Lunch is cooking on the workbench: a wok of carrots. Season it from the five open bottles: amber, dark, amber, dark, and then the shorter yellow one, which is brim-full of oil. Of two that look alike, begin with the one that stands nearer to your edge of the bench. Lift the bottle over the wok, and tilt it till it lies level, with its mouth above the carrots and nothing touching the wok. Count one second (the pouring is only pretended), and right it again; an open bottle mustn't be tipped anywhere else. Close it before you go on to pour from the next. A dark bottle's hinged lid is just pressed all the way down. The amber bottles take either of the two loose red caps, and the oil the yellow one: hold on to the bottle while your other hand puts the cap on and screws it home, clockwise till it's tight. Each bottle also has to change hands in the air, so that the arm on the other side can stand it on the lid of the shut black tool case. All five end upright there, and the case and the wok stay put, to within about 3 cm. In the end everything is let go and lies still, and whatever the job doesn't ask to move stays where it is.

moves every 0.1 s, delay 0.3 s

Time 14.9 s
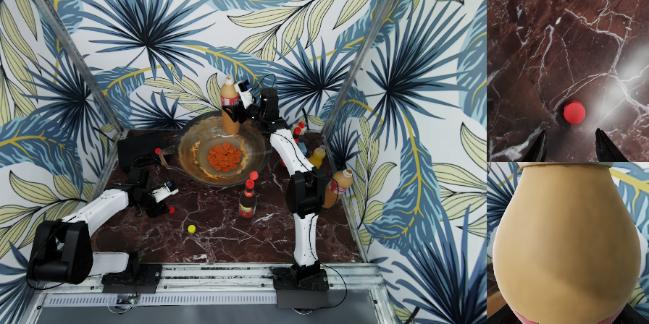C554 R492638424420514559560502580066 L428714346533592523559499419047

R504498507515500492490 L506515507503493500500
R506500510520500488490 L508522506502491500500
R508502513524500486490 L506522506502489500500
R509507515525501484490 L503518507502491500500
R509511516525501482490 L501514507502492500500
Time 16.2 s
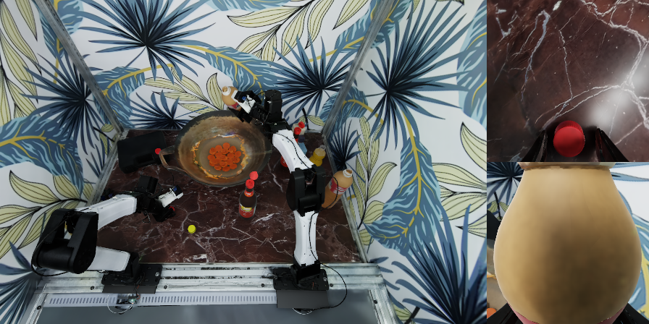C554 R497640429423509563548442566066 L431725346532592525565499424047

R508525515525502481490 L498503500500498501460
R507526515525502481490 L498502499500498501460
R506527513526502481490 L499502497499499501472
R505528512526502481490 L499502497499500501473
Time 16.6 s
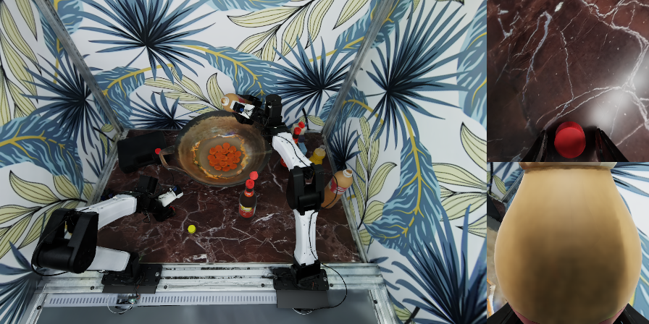C554 R498645432424507565536422551066 L431725347531591526566499424038

R505529511525502481490 L499502497499500501473
R505528510525502481490 L499502497499500501473
R505526509524502482490 L497494493497500501490
R504524508521502484490 L496487490497500501490
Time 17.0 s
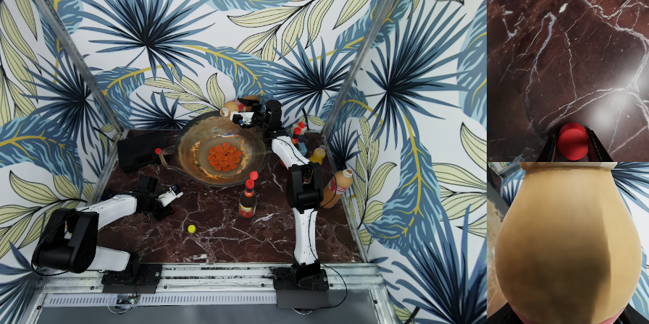C554 R500652434425505566521407531066 L431725347531591527566499425028

R503521508518502486490 L495482488496500501490
R503516507512502490490 L496478493
R503513507508502494490 L497477500501501500490
R503511506504502497490 L497479503
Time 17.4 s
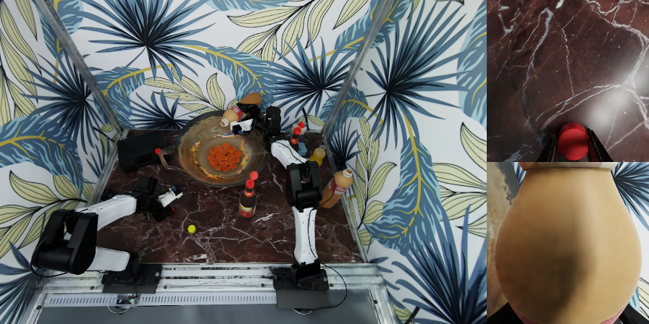C554 R500658434425503566505401510066 L431725345531592524566498425028

R503511506502502498490 L497481503
R503513507 L497481504503501500490
R503513507 L498480505504501500490
R503512506 L498480505504501499490
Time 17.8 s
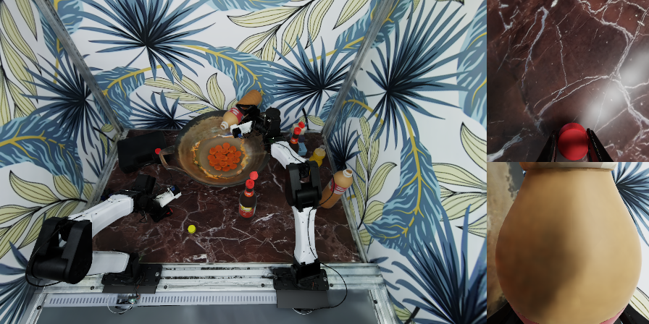C554 R500658435425501566500400502066 L430721343530593522566496425028

R502507505 L498482506504500499490
R501500502 L498485506504501499490
R500496500 L499487505503501499490
R500496500 L500488506503501499490
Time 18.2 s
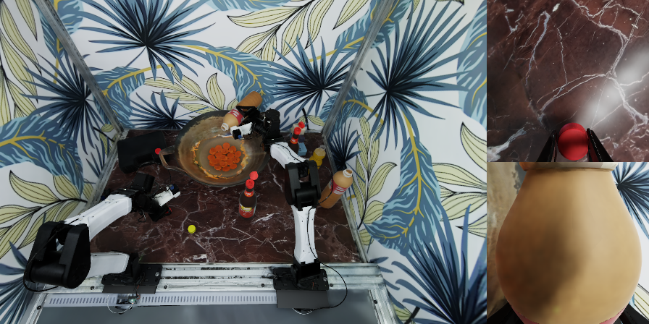C554 R501662436426503567498400502066 L430718343530593523567497425028

R500496500 L500488506504501499490
R499496499 L500488507504501499490
R499496499 L500490505503501499490
R500496499 L501493503
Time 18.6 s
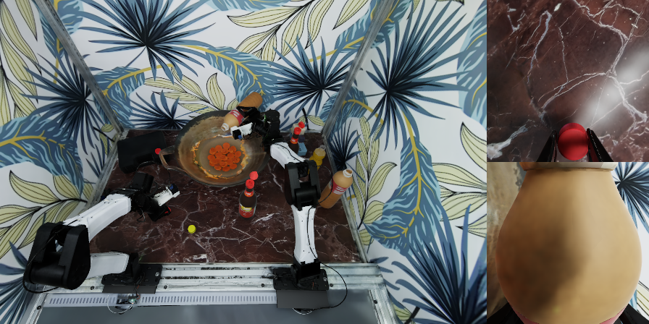C554 R501662436426503568498400502066 L429717343530593523567497426028

R500496499 L501497500
R499496499
R499497499
R500497500
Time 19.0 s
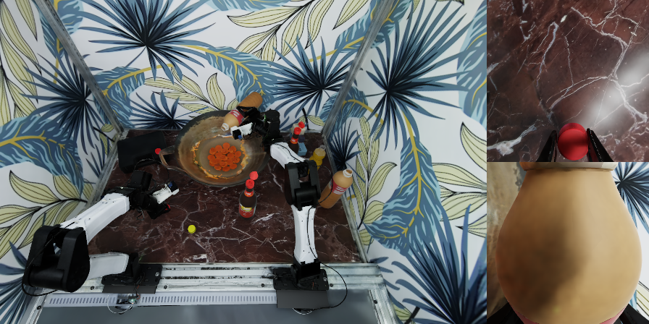C554 R501662436426503568498400502066 L429715345530592525566499425028

R500497500
R500497500
R500497500
R500497500
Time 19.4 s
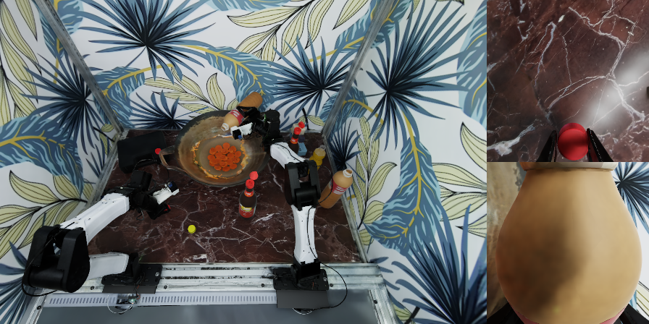C554 R501662436426503568498400502066 L429715345531592525566498425028

R499497499
R499497500
R500497500
R500497500
R500498499
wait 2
R500496499493500505490
R499493499486500509490
R499486498480500514490
R499482497476500516490
R498479495474500518490
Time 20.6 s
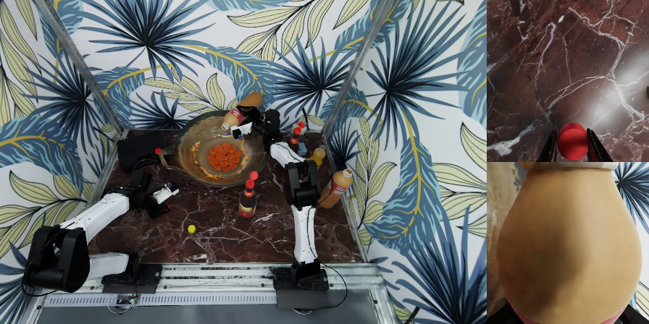C554 R501662436426503568500400504066 L429715345531592525566498425028

R498477493473500518490
R497473490473500519490
R497471489474500519490
R495471487474500519490
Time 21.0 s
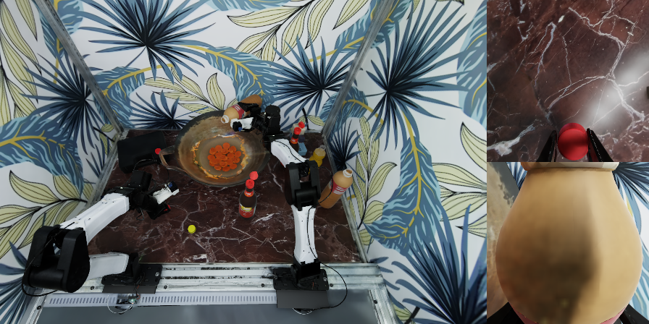C554 R501658437426505567514404523066 L429715345531592525566498425028

R493474486473499519490
R491477485473499519490
R489478484473499519490
R487480482473499519490
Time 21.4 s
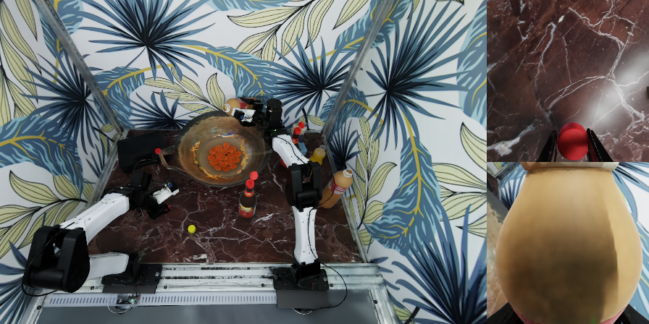C554 R501651436426507567531415543066 L429715345531592525566498425028

R487479481473499519490
R488479481473499519490
R489479481474499519490
R489481481474499519490
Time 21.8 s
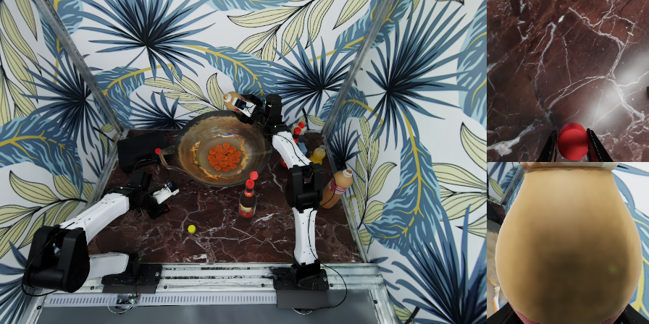C554 R499646434425509566545434561066 L429715345531592525566498425028

R489483481474499519490
R488484480474499520490
R488484479475499520490
R488482468478502519490
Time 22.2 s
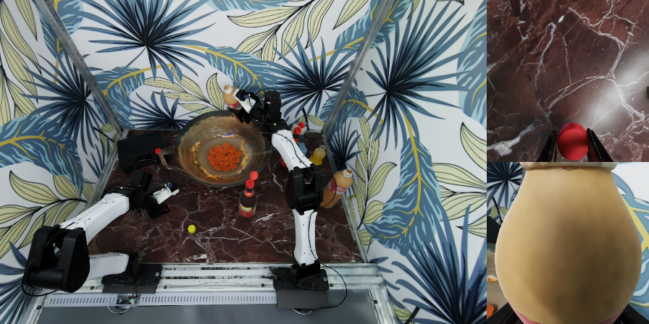C554 R497642431424511564555459573066 L429715345531592525566498425028

R489483458480505517490
R491487462485505513490
R493484462492506509490
R496487463496508506490
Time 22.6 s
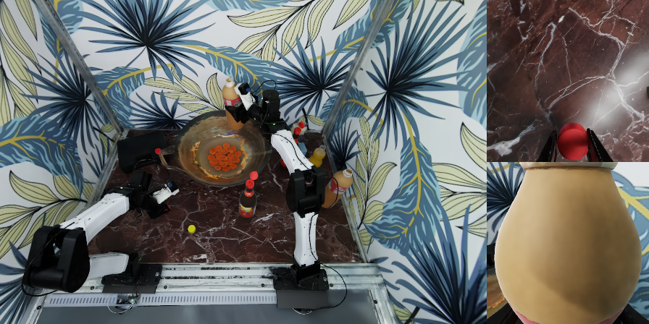C554 R494639425423511562561486578066 L429715345531592525566498425028

R498495458496510504490
R497495467498508503490
R498493466500508502490
R500494465501509502490
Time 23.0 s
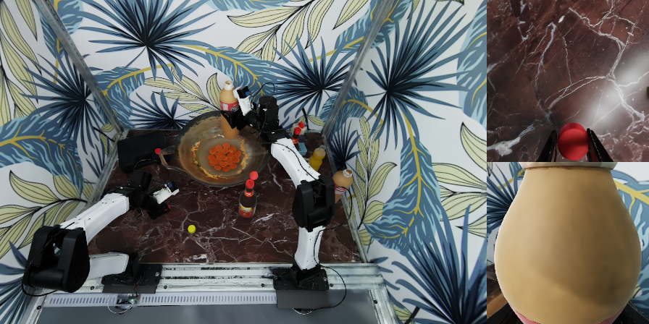C554 R491635412425512565566499575066 L429715345531592525566498425028

R500499458499509501490
R499497466499507501490
R501495466501508501490
R503499465500509501490
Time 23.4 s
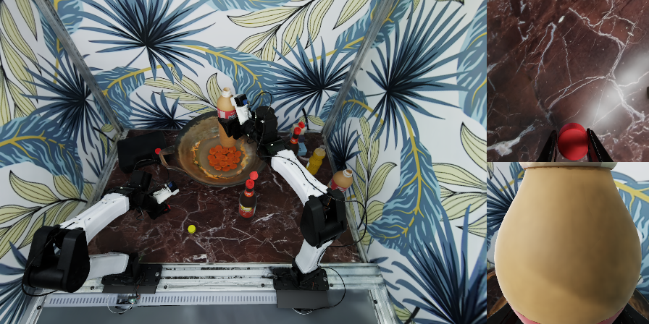C554 R490634400429512570570501571066 L429715345531592525566498425028

R503506459498510500490
R502504467498508500490
R504503467499508500490 L507491494500497501490
R506508466498509499490 L513482487500494502490
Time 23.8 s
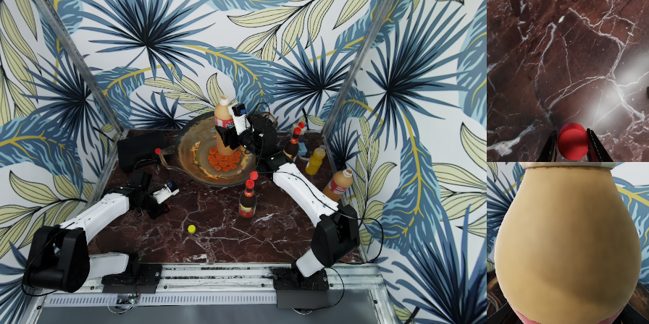C554 R489632388433511574574500567066 L429715345531592525566498425028

R505514460497510499490 L517474481499491503490
R504513468497508499490 L512480483498491503490
R507514469497509499490 L510481484497488503490
R508518469497510499490 L510481484496487503490
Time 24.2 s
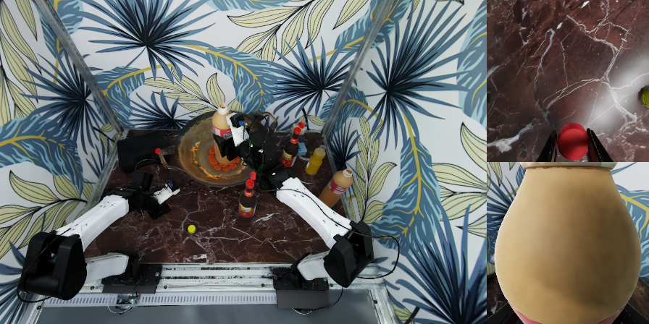C554 R488629375437509577577500563066 L432711343531591528567500426028

R506523461497510498490 L514474483498487503490
R505520470497508498490 L510478488499489502490
R508522473498509498490 L509479489499487502490
R509527473498510498490 L510479488499486503490
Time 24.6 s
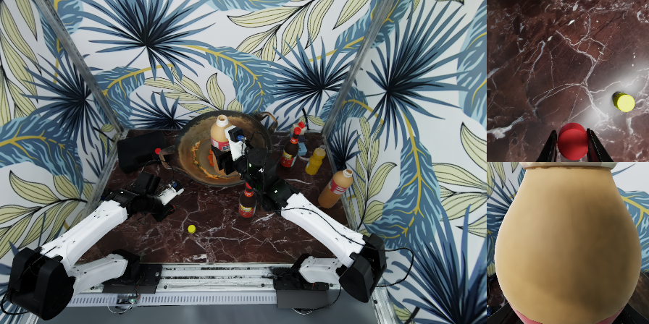C554 R488630363441507580580500559066 L438703339529591530572501430028

R506533465498509497490 L514473487500486503490
R505524474499508498490 L510477491501488503490
R508523478500509499490 L507477492501486503490
R510526478501510500490 L508477491500486503490
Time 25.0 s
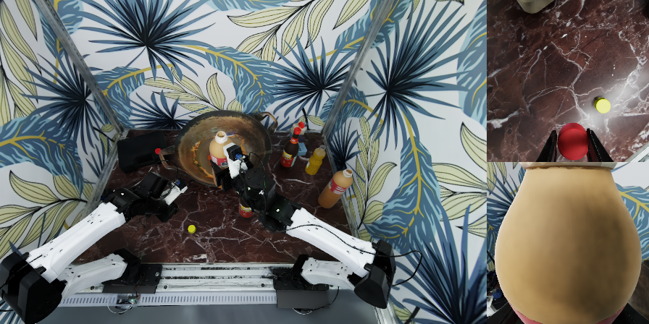C554 R488634351444509583583499556066 L445694336527590533576501435028

R508534471501509499490 L513473489501486503490
R507528479501508499490 L509481492500488504490
R509528483501509499490 L507483493500487504490
R511531484501510500490 L508482492500486504490
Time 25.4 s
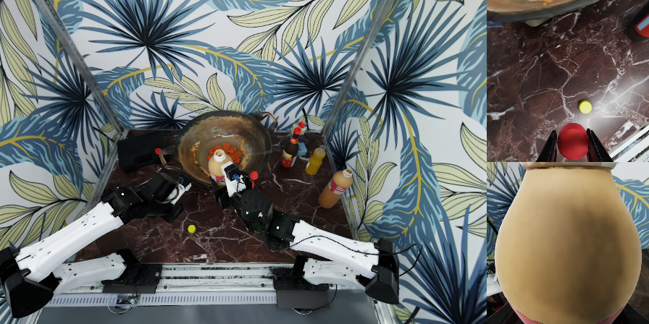C554 R488641341447509585585497553066 L451684332526589537581500441028

R509539478501509499490 L513475491501486504490
R509533483501508498490 L510480493501488503490
R510533486501509499490 L508482494501487503490
R511535486501510499490 L508482492501486503490
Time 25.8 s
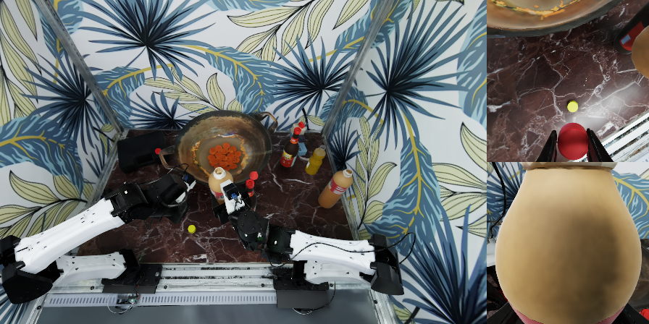C554 R489650333451509587587495549066 L458676329524589539585499448028

R509545482501509497490 L514476490502486502490
R509540486501508496490 L511482493503488502490
R510539487501508497490 L510484493503487502490
R511538486501508498490 L512485491502487502490
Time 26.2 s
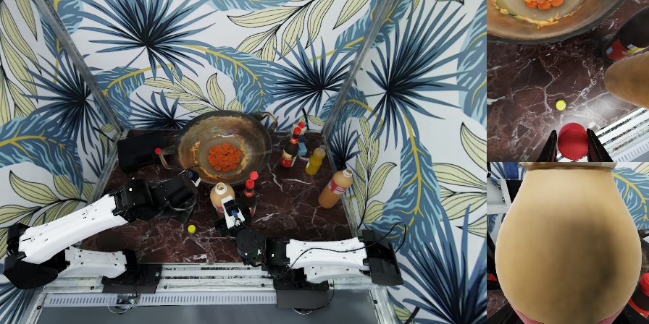C554 R490658327455508589589494545066 L465667326524588541589497455028

R510545483501507496490 L520481488503487501490
R510539487500506496490 L514487492503489501490
R511537491501506496490 L514492492503488501490
R511535492501505497490 L515495492502488501490
